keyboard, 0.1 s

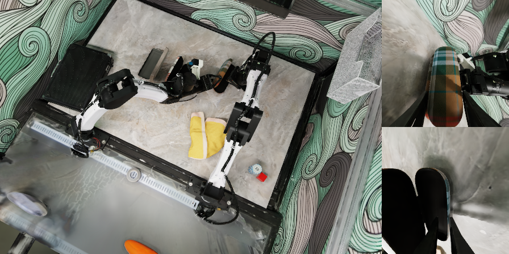R 183 983 471, -43 85 30, 73 52 -44, 19. L 110 951 461, 85 30 43, 42 -88 -21, 59. Camera 1010, 0 97 24, 100 0 0

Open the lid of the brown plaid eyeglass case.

R> x1 L> x17
